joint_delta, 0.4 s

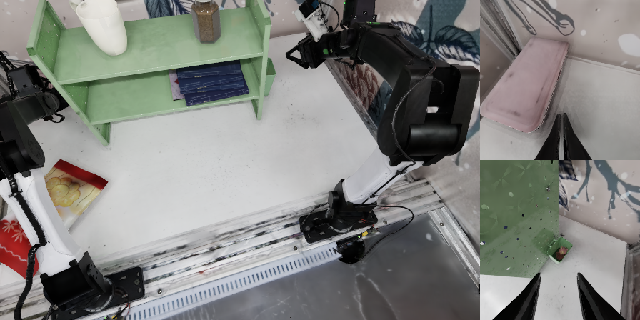R joints -16 88 70 -25 -38 -30, 427 -324 224, 71 43 -55, 51 -86 -1, 50. L joints 9 143 106 -3 -5 -6, 637 421 31, 73 21 -65, 29 -96 3, 7. Camera -126 7 714, 47 -15 -87, -29 -96 0

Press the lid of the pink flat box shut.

R500500500500500500499 L504510514472490505499
